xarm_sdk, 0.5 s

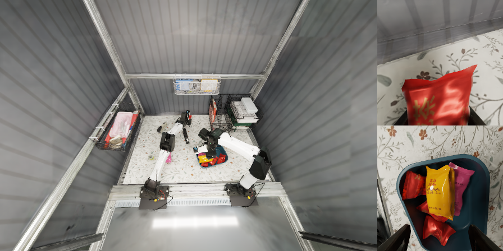R 217 -83 140, -1 5 -100, 100 7 0, 69. L 667 57 16, 73 -29 -61, -36 -93 2, 49. Camera -114 66 882, 63 -1 -78, -2 -100 0
right.set_servo_cartesian([217.3, -82.5, 140.5, -179.8, -2.7, 94.1])
right.set_gripper_position(667)
left.set_servo_cartesian([667.4, 56.5, 15.9, 178.4, -52.1, -19.6])
left.set_gripper_position(477)

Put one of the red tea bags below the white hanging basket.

right.set_gripper_position(673)
left.set_servo_cartesian([676.3, 56.7, 25.3, 179.3, -55.1, -19.8])
left.set_gripper_position(377)
